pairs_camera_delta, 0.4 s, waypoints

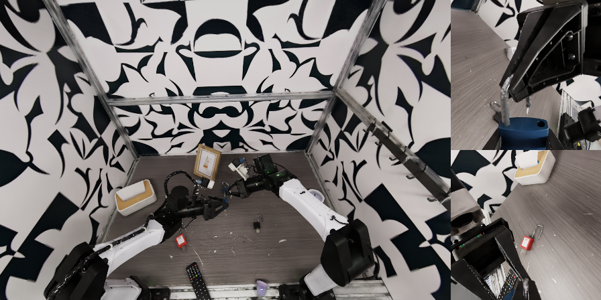R 12 166 711, -88 32 36, 37 -2 93, 5. L -7 214 705, 94 -5 34, 34 9 -94, 37. Camera 877, -2 -70 -72

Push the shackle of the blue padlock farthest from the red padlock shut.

R: position x=-4 y=+18 z=+18 rotation rx=-22.5 ry=+12.9 rz=-3.2 grip=-5 | L: position x=+0 y=+12 z=+6 rotation rx=-21.9 ry=-12.2 rz=+1.0 grip=-37
